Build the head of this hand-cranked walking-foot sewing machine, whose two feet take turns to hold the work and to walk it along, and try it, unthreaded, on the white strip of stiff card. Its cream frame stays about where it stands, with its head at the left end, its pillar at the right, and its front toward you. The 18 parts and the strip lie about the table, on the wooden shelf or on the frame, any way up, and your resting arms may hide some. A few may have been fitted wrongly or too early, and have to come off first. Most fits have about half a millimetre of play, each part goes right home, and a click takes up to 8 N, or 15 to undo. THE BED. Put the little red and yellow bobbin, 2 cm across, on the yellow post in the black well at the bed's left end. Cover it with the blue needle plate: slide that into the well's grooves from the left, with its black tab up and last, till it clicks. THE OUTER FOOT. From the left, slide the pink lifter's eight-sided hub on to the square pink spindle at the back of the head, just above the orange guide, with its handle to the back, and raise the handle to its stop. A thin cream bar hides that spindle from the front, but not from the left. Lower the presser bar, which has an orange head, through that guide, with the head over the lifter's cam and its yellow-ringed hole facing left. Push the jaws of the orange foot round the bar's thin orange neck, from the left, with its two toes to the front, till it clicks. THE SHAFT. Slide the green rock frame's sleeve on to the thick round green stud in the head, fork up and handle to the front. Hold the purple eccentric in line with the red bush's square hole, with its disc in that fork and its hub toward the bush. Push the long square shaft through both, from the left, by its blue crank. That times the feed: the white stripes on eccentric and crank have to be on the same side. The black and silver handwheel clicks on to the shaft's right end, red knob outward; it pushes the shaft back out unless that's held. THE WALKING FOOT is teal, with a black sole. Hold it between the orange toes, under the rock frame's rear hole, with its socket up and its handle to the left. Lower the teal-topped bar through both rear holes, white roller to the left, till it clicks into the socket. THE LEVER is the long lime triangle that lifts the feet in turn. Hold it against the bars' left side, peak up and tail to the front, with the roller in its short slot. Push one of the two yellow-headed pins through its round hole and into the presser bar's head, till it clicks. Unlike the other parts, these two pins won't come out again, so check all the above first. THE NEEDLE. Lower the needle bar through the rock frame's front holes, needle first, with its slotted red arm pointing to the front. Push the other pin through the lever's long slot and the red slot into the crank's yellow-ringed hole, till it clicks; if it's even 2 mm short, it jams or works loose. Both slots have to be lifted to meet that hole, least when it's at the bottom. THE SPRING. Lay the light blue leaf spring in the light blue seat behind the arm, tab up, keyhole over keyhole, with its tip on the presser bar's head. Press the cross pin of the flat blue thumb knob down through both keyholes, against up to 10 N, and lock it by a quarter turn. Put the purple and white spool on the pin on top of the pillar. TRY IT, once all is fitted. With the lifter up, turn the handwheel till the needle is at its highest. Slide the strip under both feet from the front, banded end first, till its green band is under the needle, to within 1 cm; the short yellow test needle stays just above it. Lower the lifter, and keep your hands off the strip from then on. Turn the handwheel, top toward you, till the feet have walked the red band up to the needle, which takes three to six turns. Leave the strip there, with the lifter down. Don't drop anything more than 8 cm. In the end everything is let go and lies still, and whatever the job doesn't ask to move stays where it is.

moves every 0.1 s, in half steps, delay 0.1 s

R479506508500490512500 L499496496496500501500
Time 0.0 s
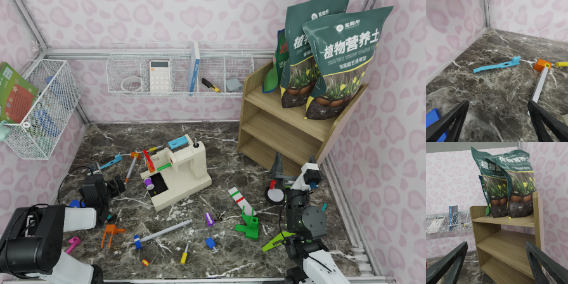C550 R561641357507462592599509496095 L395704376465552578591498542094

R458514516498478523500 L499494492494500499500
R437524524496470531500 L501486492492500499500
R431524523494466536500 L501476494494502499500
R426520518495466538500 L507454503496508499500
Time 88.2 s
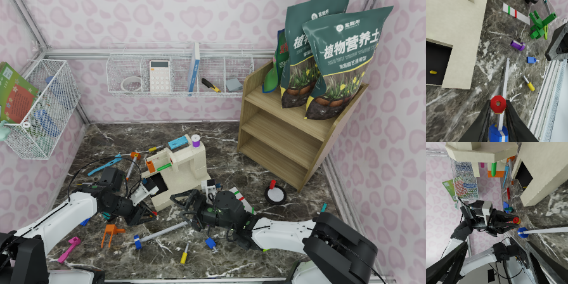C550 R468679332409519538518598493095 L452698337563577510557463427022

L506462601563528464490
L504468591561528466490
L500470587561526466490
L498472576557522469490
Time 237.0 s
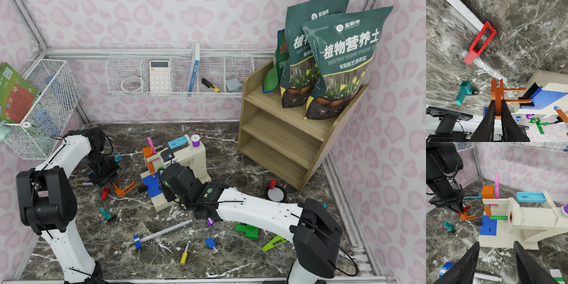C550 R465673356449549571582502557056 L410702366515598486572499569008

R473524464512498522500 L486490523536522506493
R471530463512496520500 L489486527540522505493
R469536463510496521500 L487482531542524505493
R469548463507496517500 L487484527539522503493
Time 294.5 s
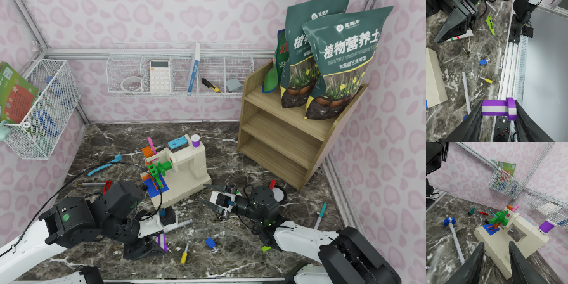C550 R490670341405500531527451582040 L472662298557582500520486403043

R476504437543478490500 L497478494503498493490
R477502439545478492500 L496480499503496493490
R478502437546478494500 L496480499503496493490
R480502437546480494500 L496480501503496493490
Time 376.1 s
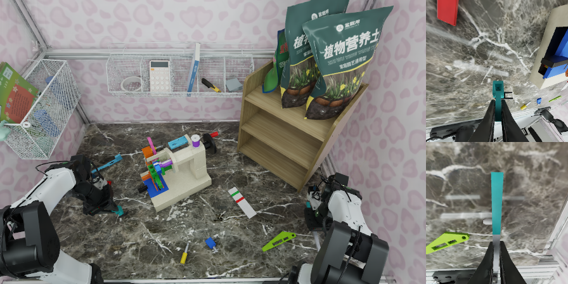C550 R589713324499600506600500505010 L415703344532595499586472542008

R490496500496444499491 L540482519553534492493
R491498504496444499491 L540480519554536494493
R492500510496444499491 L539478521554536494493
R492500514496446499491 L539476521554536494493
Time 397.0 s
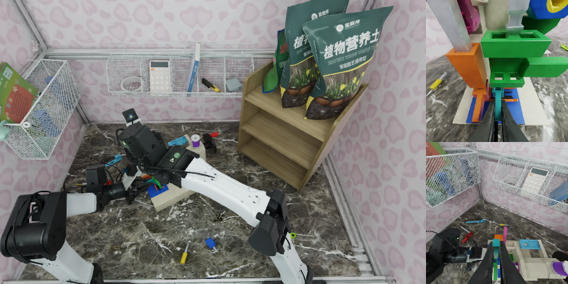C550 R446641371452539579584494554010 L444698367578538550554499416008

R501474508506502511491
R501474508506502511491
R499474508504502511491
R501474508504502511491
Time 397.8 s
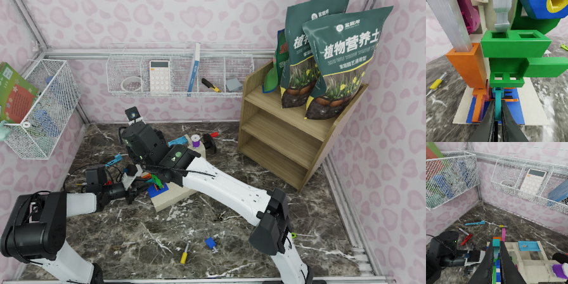C550 R446640373453537580585495552010 L444698367578538550554499416008

R497482494503498506491
R497488496
hold
R498504498
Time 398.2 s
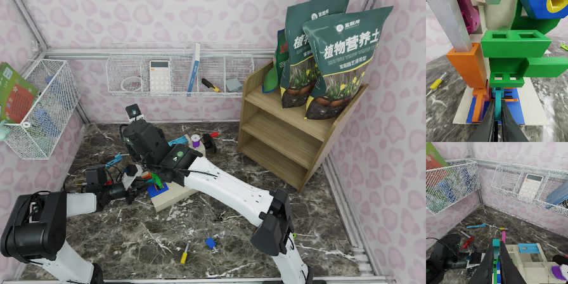C550 R446637373452534581585497552010 L444698367578538550554499416008

R498504500
R498506500
R498504500
R500504500
R500504500
R500504500
R500504500
R500504500
R500504500
hold
R500504500
R498508500 L502502502
R496512503500500502491 L502504502
R498518500 L502506502
R500520500500500500491 L502508500
R502504500 L504508497
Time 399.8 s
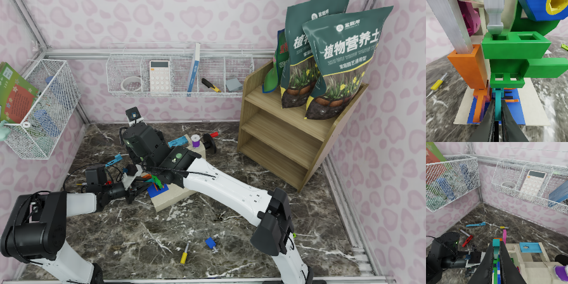C550 R446641373451536580585497553010 L444698368578537550554500416008

R504492499 L504510497
R504492501 L503512495
R504492501 L503512495
R502492502 L503512495
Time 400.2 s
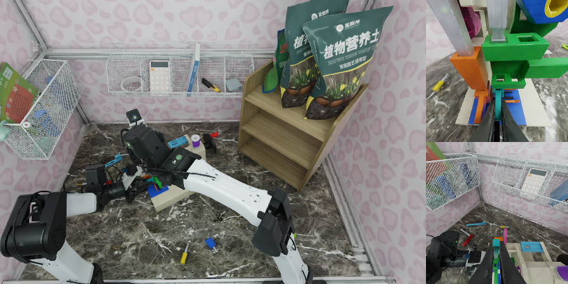C550 R446642373451535580585497553010 L444698368578537551554501416008

R502492500 L503512495
R502492500 L503512495
R502492502 L501512496
R502492502 L501512496
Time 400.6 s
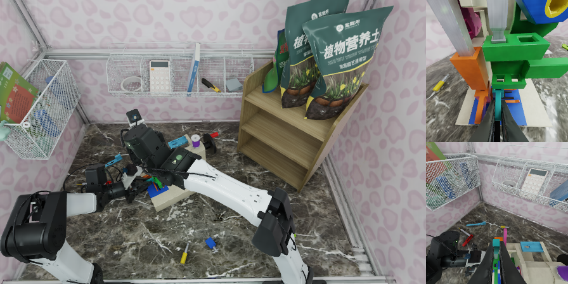C550 R446642373451535580585497553010 L444698368578537551554501416008

R502492502 L501508496
R502492502 L500504498
R502492500
R502494500
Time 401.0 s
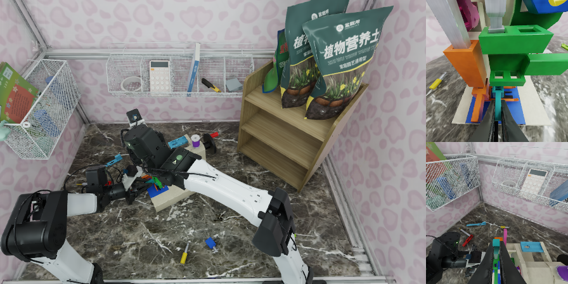C550 R446642372451535580585497553010 L444699367578538550554499416008

R500496500
hold
hold
hold
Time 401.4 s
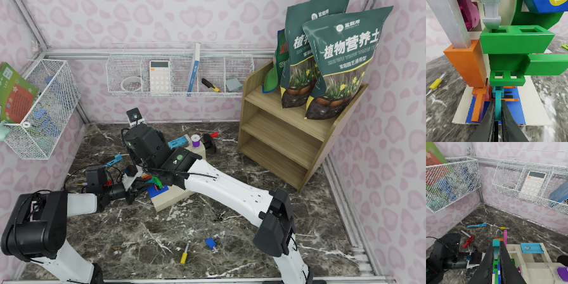C550 R446640373451534580585498553010 L444699367578538550555499416008

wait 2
R501502496 L502500500
R503502493497500496491 L502500498
R503502493
R503502493
R501500494
R501498494
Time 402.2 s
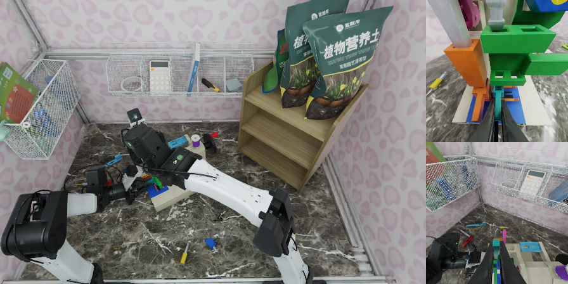C550 R446641373451534580585497553010 L444699367578538550555499416008

R501498494
R501498494
R501498494
R499498494
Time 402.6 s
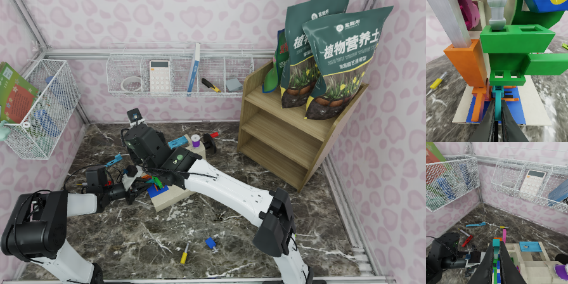C550 R447641372452535580585497553010 L444699367578538551555500416008

R499500496
hold
hold
hold
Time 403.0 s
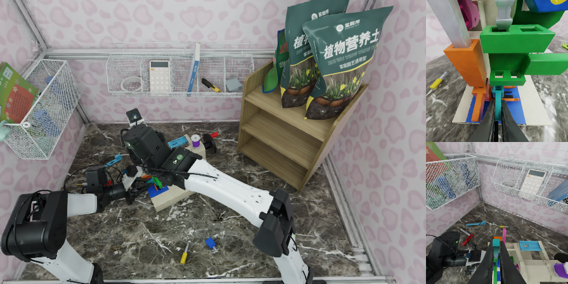C550 R447641372452536580585496553010 L444699367578538551555500416008

R498500500
R496500503
R496500503500500502491
R496502503
R496506503501500504491
R496510503
R496514503
R496518503
R498522502
R498526502
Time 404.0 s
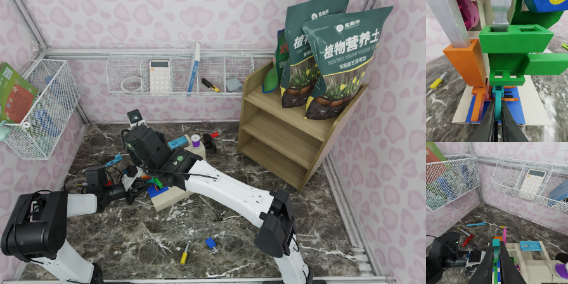C550 R447641372451534580585497553010 L444699367578538551555500416008

R498530502500500498491
R498528502
R498524502
R500520502
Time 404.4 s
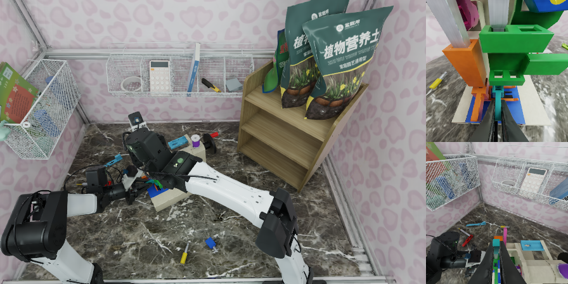C550 R447643372451534580585498553010 L444699367578538550555499416008

R500518500
R500516500
R500514500
R500512500
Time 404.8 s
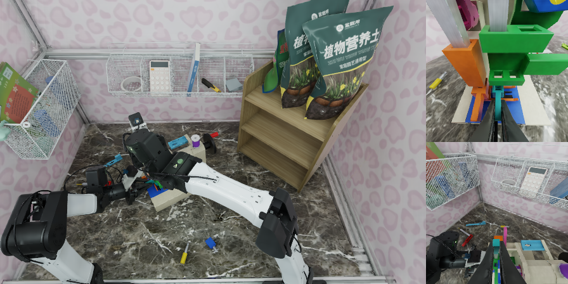C550 R447644372451534580585498552010 L444699367578538550555499416008

R500510500
R500506500
hold
hold
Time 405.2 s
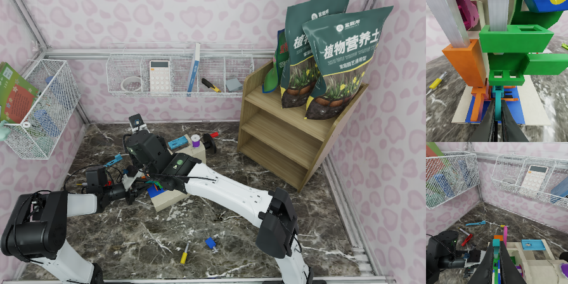C550 R446645372451534580585498552010 L444699367578538550555499416008

hold
R500506502
R498510502500500502491
R498516502
R498518502
R498512502
R498508502
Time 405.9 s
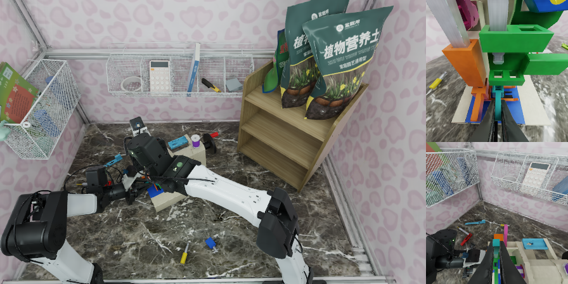C550 R446648372452535580585498552010 L444699367578538550555499416008

R500508502
R501506504
R501508504
R499510504
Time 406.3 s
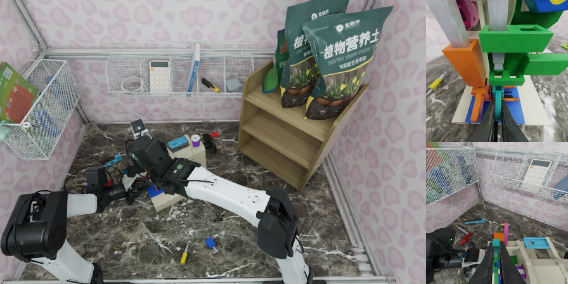C550 R446650372452535580585498552010 L444699367578538550555499416008

R498510502
R499510504
R501510504
R501508504
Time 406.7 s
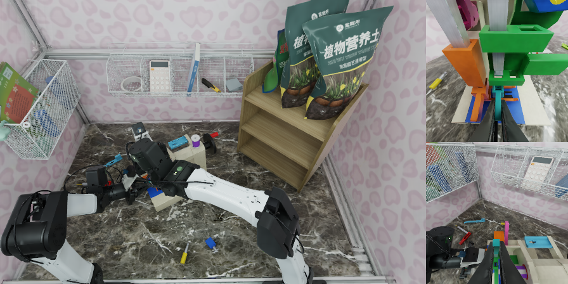C550 R446653372452535580585497552010 L444699367578538550555499416008

R500508502
R501510504
R499508504
R499510504
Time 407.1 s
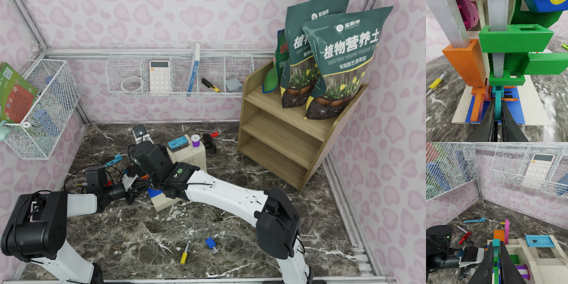C550 R446655372452534580585498552010 L444699367578538550555499416008

R499512504
R499512504
R501512504
R501512504500500500491
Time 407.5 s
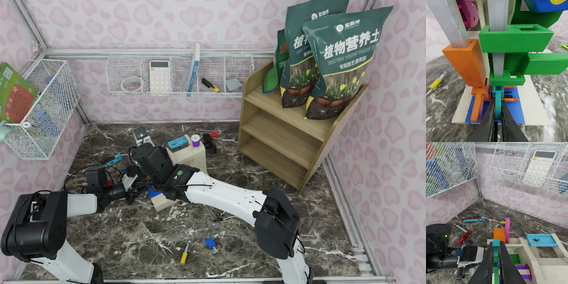C550 R446657372452535580585497552010 L444699367578538550555499416008

R501514504
R501512504
R502510502
R503506504
